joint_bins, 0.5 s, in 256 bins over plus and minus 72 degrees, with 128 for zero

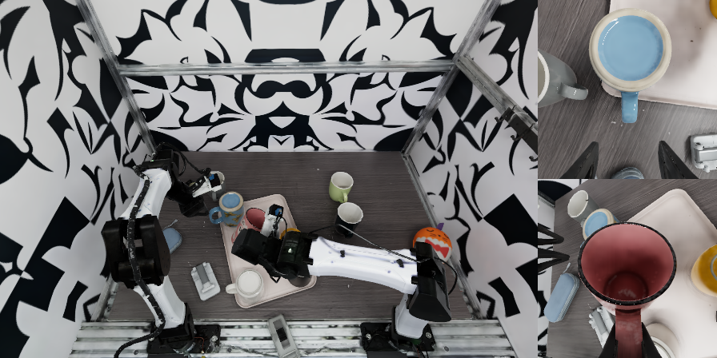R joints 74 103 90 -46 32 77, 214 98 197, 63 28 -73, -8 -91 -42, 17. L joints 8 103 87 -66 23 72, 367 281 139, 15 -39 -91, -92 -40 2, 56. Camera -119 64 893, 62 -1 -78, -1 -100 0

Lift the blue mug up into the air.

128 128 128 128 128 128 0 122 132 113 150 127 122 150
